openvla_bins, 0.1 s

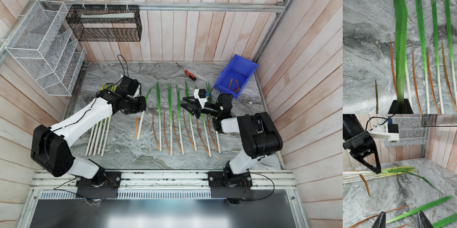R 60 -56 848, -95 -26 16, 31 -82 49, 31. L -135 -34 866, 33 8 94, 94 -12 -32, 8. Camera 895, 1 -48 -88

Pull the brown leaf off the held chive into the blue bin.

116 129 129 127 125 122 85 130 113 120 122 148 126 14
